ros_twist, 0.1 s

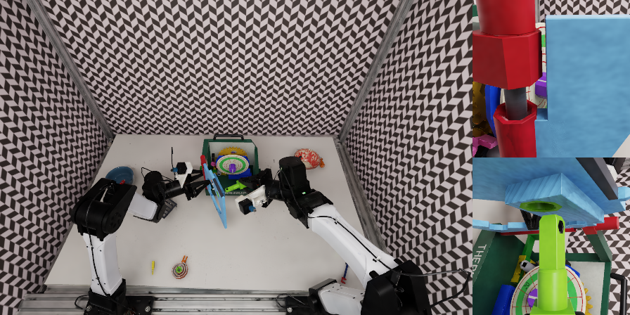R 309 -76 234, 46 78 -42, 44 21 87, 20. L 401 62 137, 41 -91 1, -91 -41 1, 42. Camera -109 -52 870, 64 0 -77, 0 -100 0

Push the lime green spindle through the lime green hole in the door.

right_twist: {linear: {x: -0.003, y: 0.013, z: 0.003}, angular: {x: 0.01, y: 0.01, z: 0.03}}
right_gripper: {position: 0.000}
left_twist: {linear: {x: 0.000, y: 0.000, z: 0.000}, angular: {x: 0.00, y: 0.00, z: 0.00}}
left_gripper: {position: 0.000}
